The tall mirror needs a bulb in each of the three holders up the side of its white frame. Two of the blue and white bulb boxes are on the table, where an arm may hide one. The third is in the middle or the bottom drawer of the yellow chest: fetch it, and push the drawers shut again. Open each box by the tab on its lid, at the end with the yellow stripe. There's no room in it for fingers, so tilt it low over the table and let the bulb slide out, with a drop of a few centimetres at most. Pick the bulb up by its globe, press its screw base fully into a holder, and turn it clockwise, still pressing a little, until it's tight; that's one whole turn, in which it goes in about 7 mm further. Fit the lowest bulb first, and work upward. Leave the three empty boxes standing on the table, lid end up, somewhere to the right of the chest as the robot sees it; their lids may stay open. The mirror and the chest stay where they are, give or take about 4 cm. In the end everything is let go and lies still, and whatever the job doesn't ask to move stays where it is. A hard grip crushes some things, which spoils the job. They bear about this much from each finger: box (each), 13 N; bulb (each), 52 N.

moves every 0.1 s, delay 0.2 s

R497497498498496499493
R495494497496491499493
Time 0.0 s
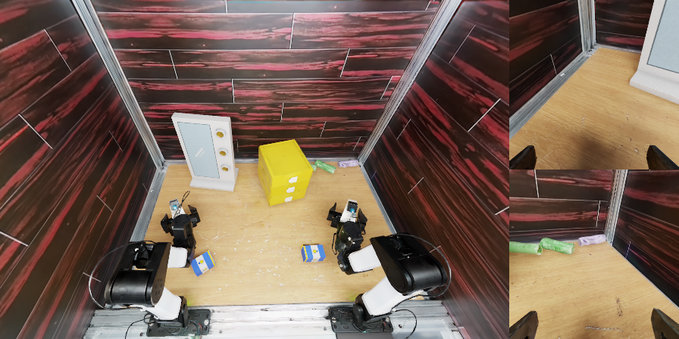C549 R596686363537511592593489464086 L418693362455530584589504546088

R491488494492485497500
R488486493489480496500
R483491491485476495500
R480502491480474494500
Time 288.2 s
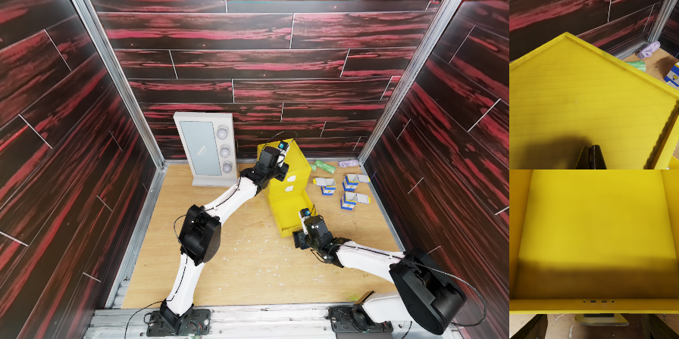C549 R549709346482576562596500528072 L530662401550548572582500443000

R500500500500500500475 L499516498496500502500
R499501499500500500493 L499516498496500502500
R499500499500499500493 L499516498496500503500
R499500499500500500493 L499516498496500503500
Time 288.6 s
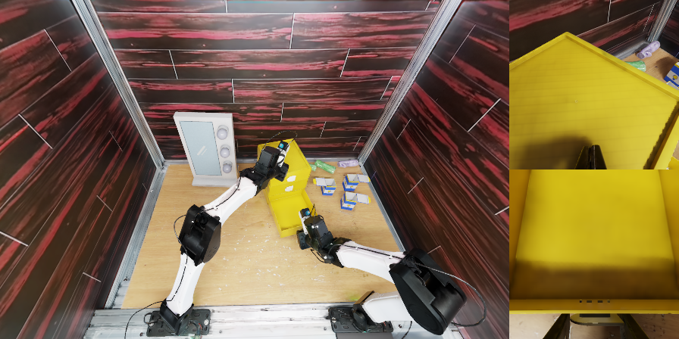C549 R550709346483576562596499527037 L530662401550548572582500443000

R498502507503500501490 L499516498496500502500
R496503514506500501490 L498516498496500502500
R493503525510500503490 L499516498496500502500
R490502532513499503490 L499516498496499503500
R490500536515499503490 L497517499496499503500
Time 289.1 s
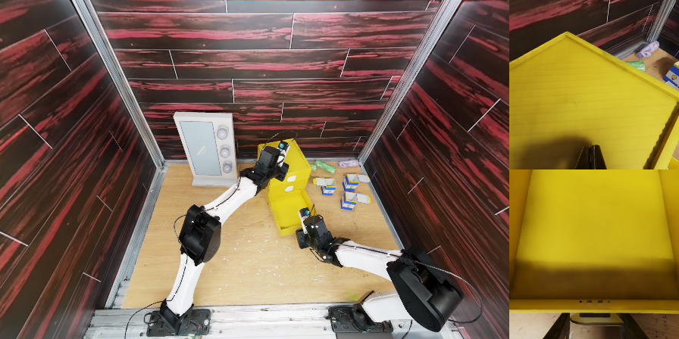C549 R549710349482574565596500527037 L531661400551548572582499442000

R490497537516499503490 L495518500496498503500
R490496537515499503490 L495517500497497503500
R490496537515499503490 L496518500497497504500
R490496536515499503490 L495518500497497504500
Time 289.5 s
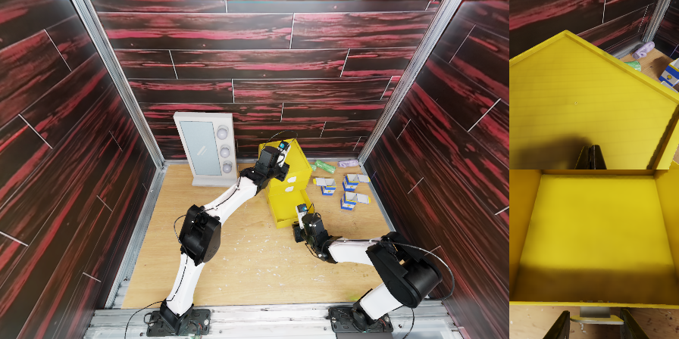C549 R546710359479564574596500527037 L531661400553547571581498441000

R490496535515499503490 L494518501497497504500
R490495533514499503490 L493518501496497504500
R491495532514499503490 L494518501496497504500
R491496531513499503490 L494518500496497504500
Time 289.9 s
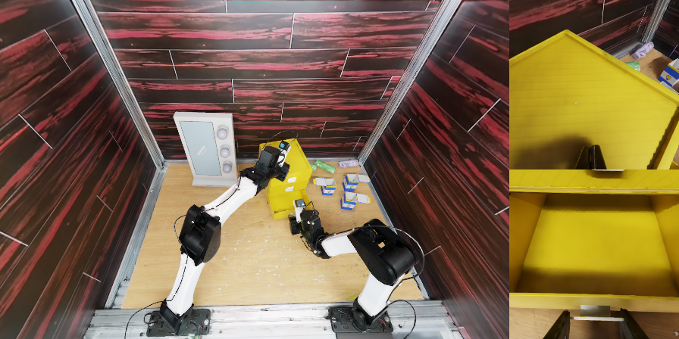C549 R543710369477552582596500527037 L532661400553547571580498441000

R490496530513499503490 L494518500496497504500
R490496529511499502490 L494518500496497504500
R491497527509499502490 L494518500496497504500
R493498519506499501490 L494518500496497504500
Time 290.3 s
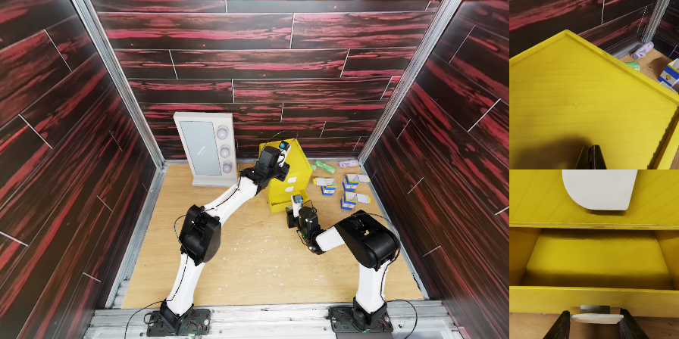C549 R540710379476541588596500527037 L532661400553547571580498441000

R493498516504499500490 L494518500496497504500
R493499515502499500504 L494518500496497504500
R493499516 L494518500496497504500
R494499513501499500490 L494518500496497504500
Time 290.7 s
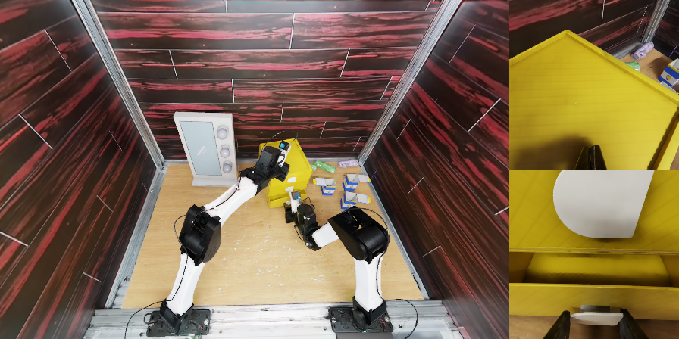C549 R539709384476538589596500526037 L532661400553547571581499441000

R494500511 L494518499496497504500
R495500511 L495517498496498504500
R494500512501498500504 L495517498496498504500
R493500512 L494517498496498504500
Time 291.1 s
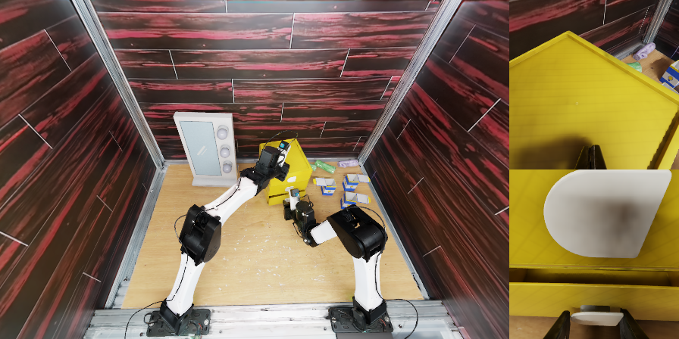C549 R538709387476538589596500526037 L532661400552547571581499441000

R493500511501498500490 L494517498496498504500
R494500509 L495517498496498504500
R495501506501499499504 L495517498496498504500
R496501505 L495517498496498504500
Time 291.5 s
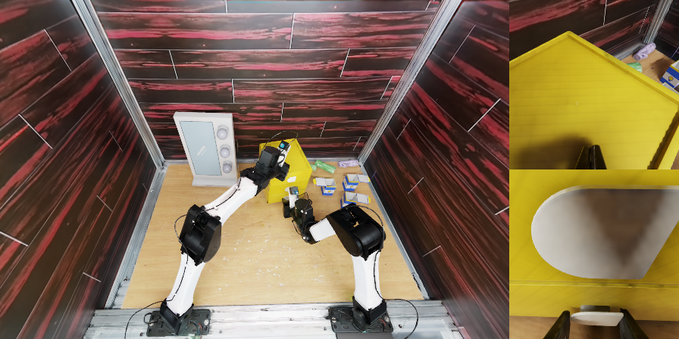C549 R538709389476538589596500526037 L532661400552547571581499441000

R496501505501499500490 L494517498495498504500
R497501505 L494517498495498504500
R496501505501499500504 L495517497495498504500
R496501504 L495517497495499504500
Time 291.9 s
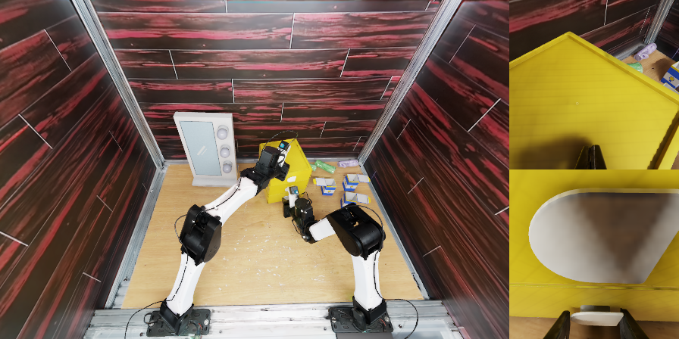C549 R538709389476538589596500526037 L531661401551547572582500442000

R496501504501499499490 L495517497495499503500
R497501504 L496516497495499503500
R497501504 L497516496495499503500
R497501504501499500504 L497516496495499503500
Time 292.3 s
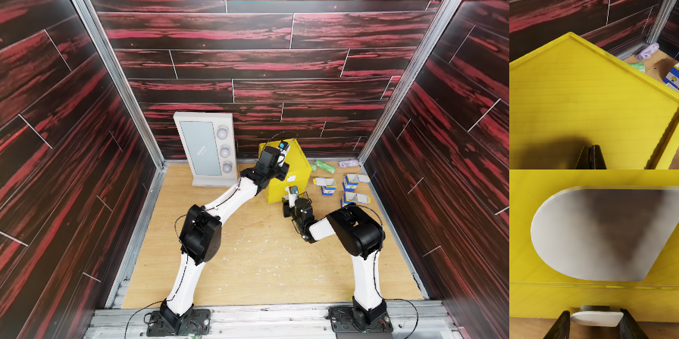C549 R538709389476538589596500526037 L531661401551547572582500443000

R497501504 L496516496495499503500
R497501504501499500490 L496516497495499503500
R497501504 L496516496495499503500
R497501503501499500504 L496516496495499503500
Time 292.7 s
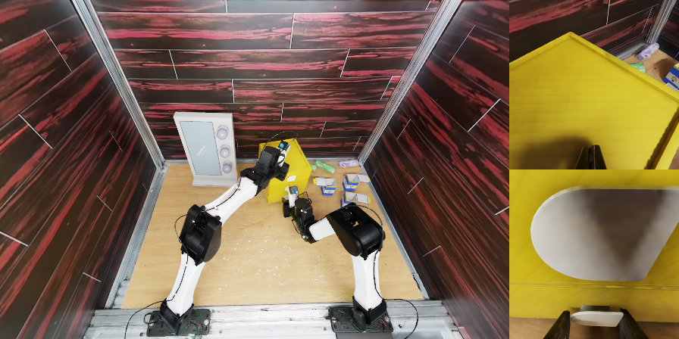C549 R538709389476538589596500526037 L531661401551547572582500443000

R497501503 L496516496495499503500
R497501503501499500540 L496516497495499503540
R497501503501499500540 L496516496495499503540
R497500503501499500536 L498517495495500503540
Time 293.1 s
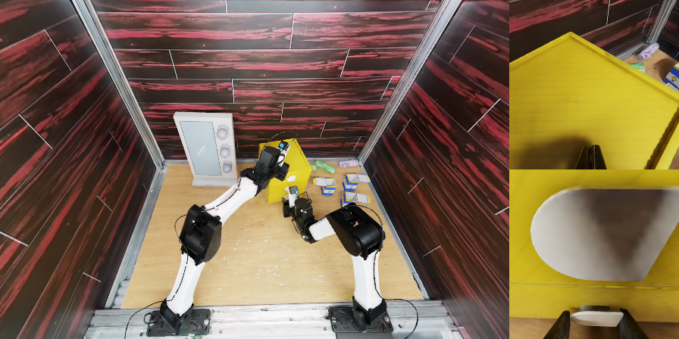C549 R538709389476538589596500526051 L530661402550547573582500443014

R498497502501499500513 L505517490495502503540
R500495497502499500507 L504509489495502503540
R501495492 L503501488495502503523
R504495485 L501489488495502504507
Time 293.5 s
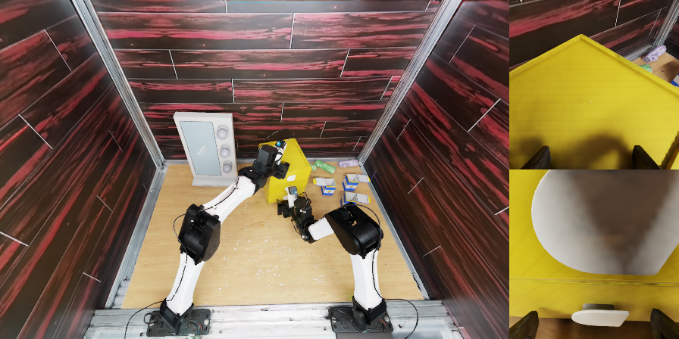C549 R537710389475538589596499527087 L528661403549546574584499445080

R507495477 L500476487496502504500
R509493472500500500500 L499463489498502502500
R507485472500500501500 L498450491
R505474475499500501500 L496437494504500498500
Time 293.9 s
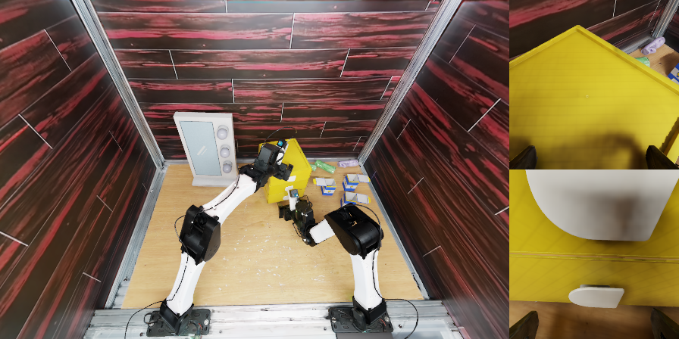C549 R540713384476541588596498528087 L528661400547555570583500444086

R504469476497501500500 L496423496507499495500
R504478482496501500500 L498425499510499493500
R504493486495502499500 L501426503514500490500
R505509488494502498500 L503426508518500488500
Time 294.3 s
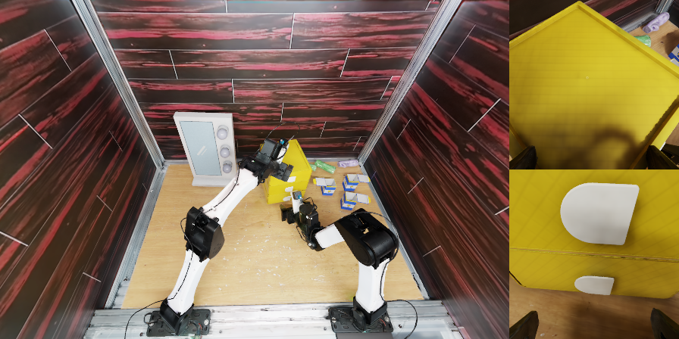C549 R540702380474538589596499529087 L526661395541568561583500444087

R505514488493502498500 L505425512520499486500
R504511489495502499500 L506425514521499485500
R504509490496502499500 L506425514521499485500
R503505492497501500500 L506426514521499485500
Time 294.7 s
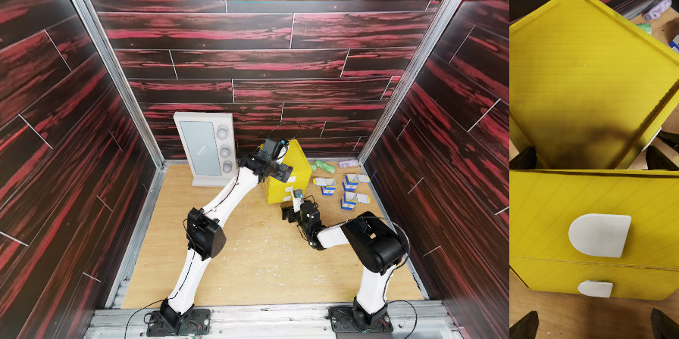C549 R540703378475541588596498529087 L525661394540570559583500444087

R502500496 L506426514520499486500
R501495499 L506429513520499486500
R501484498499501500500 L494433504518497487500
R502476495496500499500 L481450495513495491500
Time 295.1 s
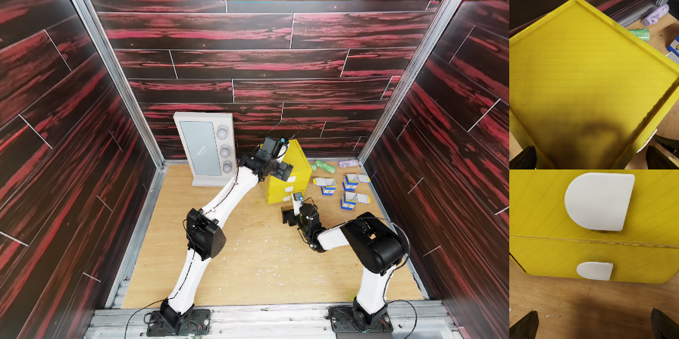C549 R541706376476544586596499528087 L526653394543565563583500444087

R502476494495500498500 L480467494509495494500
R501477493493500498500 L479482496508494495500
R500482493491500497500 L475496497507494496500
R501483491489499496500 L469505495505493497500
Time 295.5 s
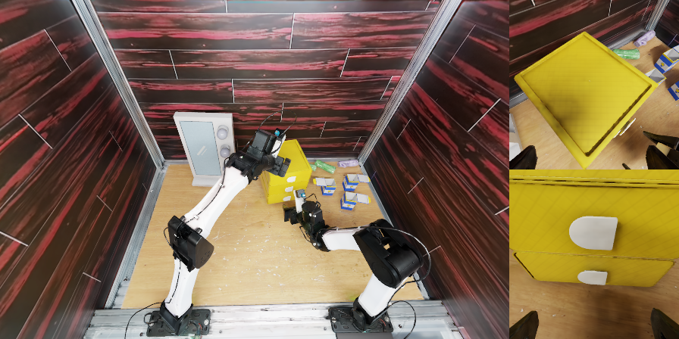C549 R542696374477547585596499527087 L518641385544560567584499446087

R500487493492499497500 L478497503507494496500
R501486492492499497500 L479489503509494495500
R501488489491499497500 L477490500510495495500
R501482487490499497500 L470498494508494496500
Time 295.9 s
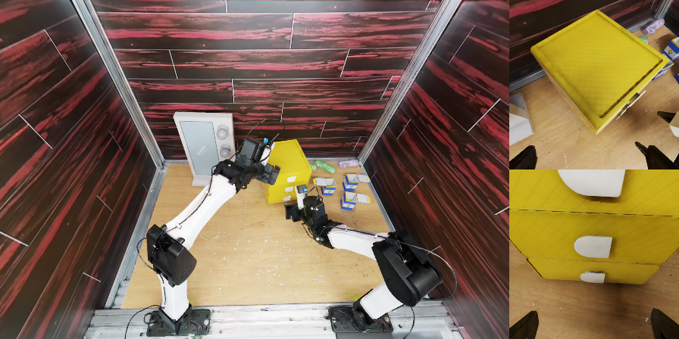C549 R543691371478554582596499527087 L508643379541562568586499449087

R500482492493499498500 L477495501508495496500
R499489496495499499500 L478493502508495496500
R499500498496499499500 L477495500508495497500
R498504499497499499500 L470502493506494498500
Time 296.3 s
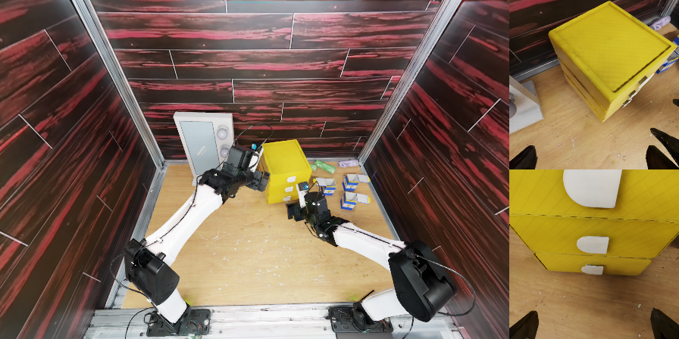C549 R544685369479557579596499527087 L500643373539561569588499452087

R497500502 L478499499507495497500
R496498503 L478496499507495497500
R496497503 L476497498507495498500
R496497503 L469501493505495498500
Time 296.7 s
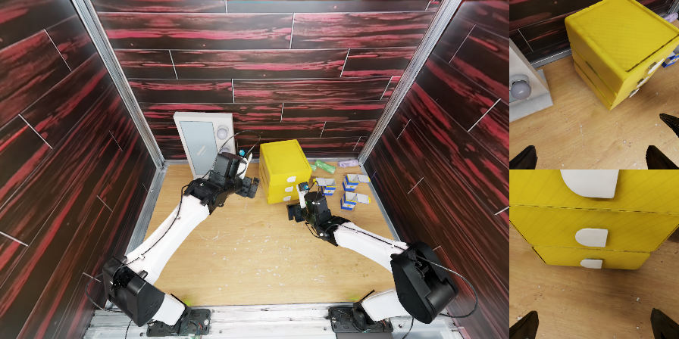C549 R544687368480560577596498527087 L490644367536561571590499456087

R496499502 L477499498506496498500
R497501501 L477499497505496499500
R498502500 L477503494504497500500
R499502500 L472507491502496500500
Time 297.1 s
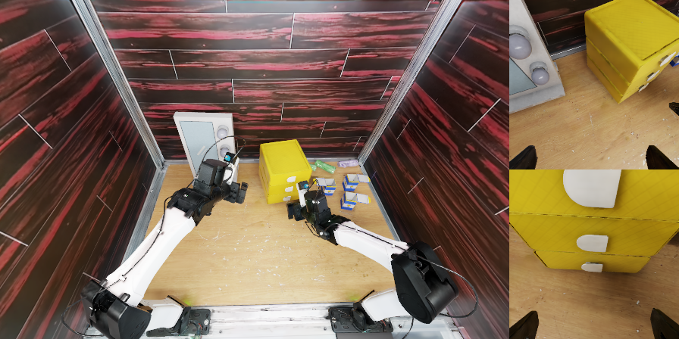C549 R544685368479559578596499527087 L481643361532560574592499461087

L477505494503497500500
L483502496503499500500
L487504498502500501500
L487506500502500501500
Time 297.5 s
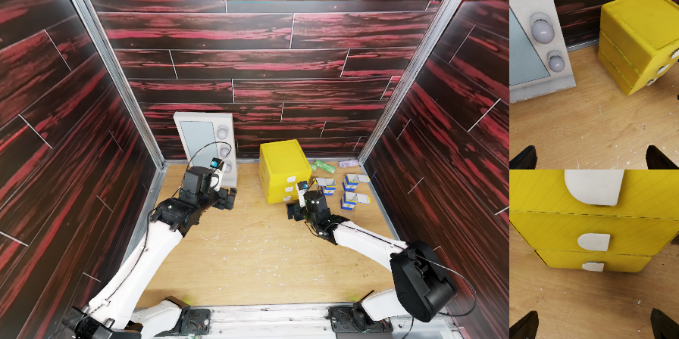C549 R544686368479560577596499527087 L470643354528560575594498466087

L489506501
L492506503502500501500
L495505505
L496505506
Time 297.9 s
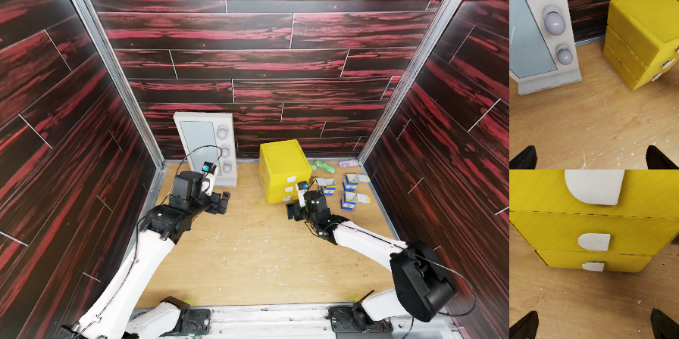C549 R544686368479560577596499527087 L466643351526560575595499468087

L495505507
L495505507503500500500
L496503507
L499503508
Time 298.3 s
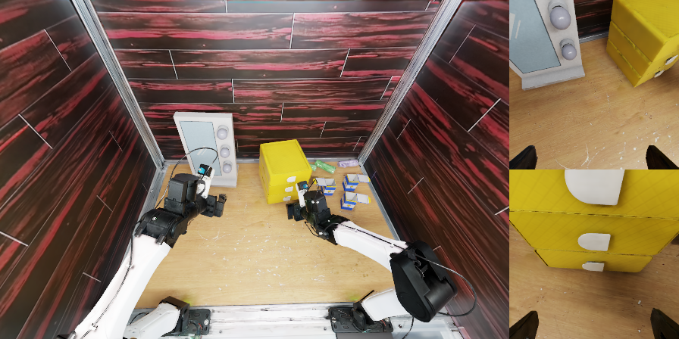C549 R544686368479560577596499527087 L463644349525561575595499469087

L501503511503501500500
L502504512503501501500
L503504513503501501500
L503504513503501501500
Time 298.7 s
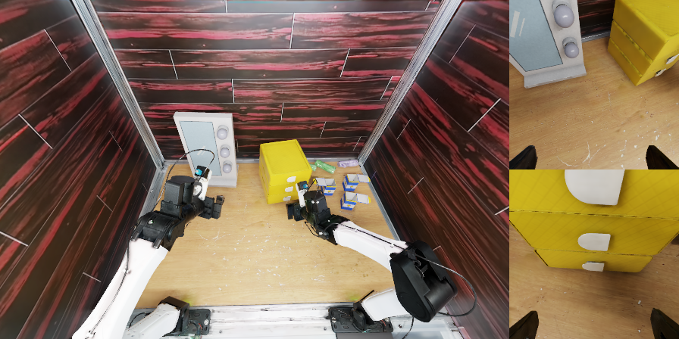C549 R544686368479560577596499527087 L462644348525561575595498469087

L503504514503501500500
L503502514503501500500
L503498513504501500500
L503494510505501499500
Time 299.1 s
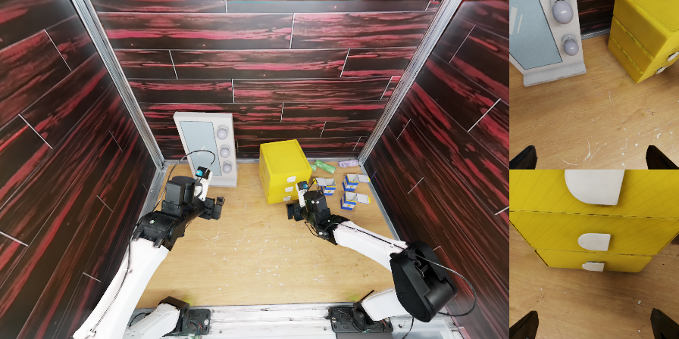C549 R544686368479560577596499527087 L462646349525562574595499469087

L502493506504500499500
L501495504503500499500
L500497502
hold
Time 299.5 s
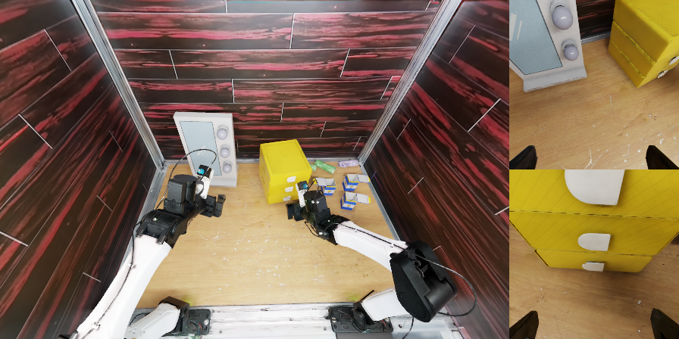C549 R544686368479560577596499527087 L463645351526560576595500468087

hold
hold
hold
hold
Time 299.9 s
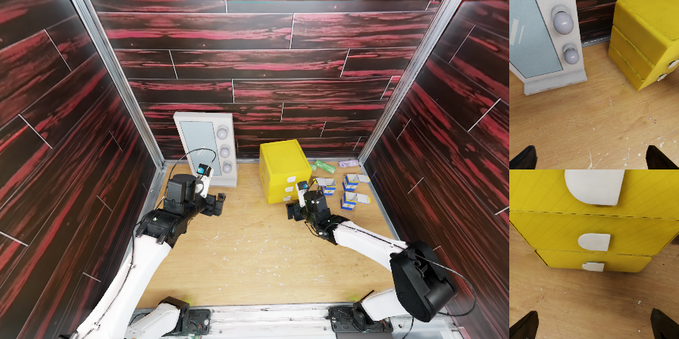C549 R543686368479560577596499527087 L463644351526559577595500468087

hold
hold
hold
hold
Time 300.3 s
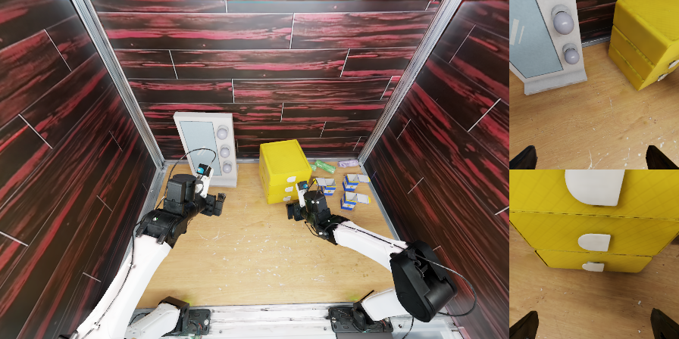C549 R543686368479560578596499527087 L463644351526559577595500468087

hold
hold
hold
hold
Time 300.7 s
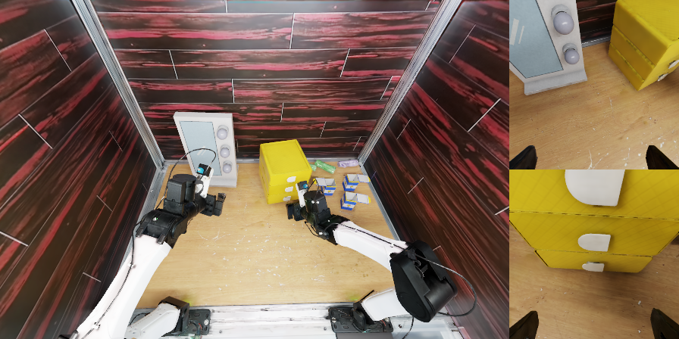C549 R543686368479560578596499527087 L463644351526559577595500468087

hold
hold
hold
hold
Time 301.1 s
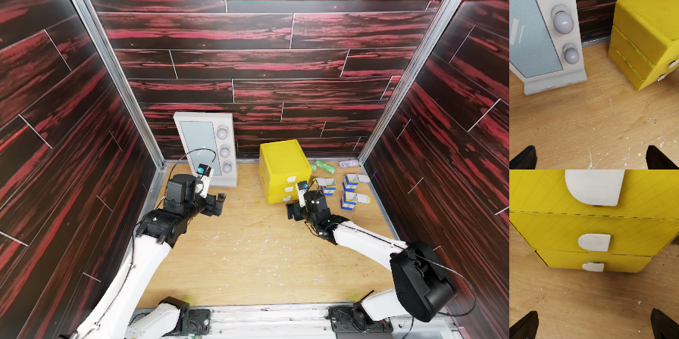C549 R543686368479560578596499527087 L463644351526559577595500468087

done
